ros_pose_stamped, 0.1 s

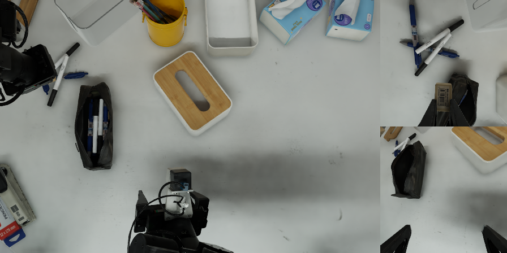R 189 42 125, 68 28 -68, 11 -95 -28, 88. L 433 293 135, 23 -11 -97, 37 -91 19, 14. Camera 153 6 868, 23 -2 -97, 0 -100 2
right_pose: {position: {x: 0.1889, y: 0.0418, z: 0.1253}, orientation: {x: -0.916, y: 0.003, z: -0.370, w: 0.153}}
right_gripper: {position: 0.0878}
left_pose: {position: {x: 0.4331, y: 0.2934, z: 0.1354}, orientation: {x: 0.972, y: 0.198, z: 0.100, w: 0.077}}
left_gripper: {position: 0.0138}

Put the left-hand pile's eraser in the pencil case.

right_pose: {position: {x: 0.1888, y: 0.0419, z: 0.1253}, orientation: {x: -0.916, y: 0.002, z: -0.370, w: 0.153}}
right_gripper: {position: 0.0887}
left_pose: {position: {x: 0.4152, y: 0.2719, z: 0.1358}, orientation: {x: 0.936, y: 0.308, z: 0.104, w: 0.139}}
left_gripper: {position: 0.0000}
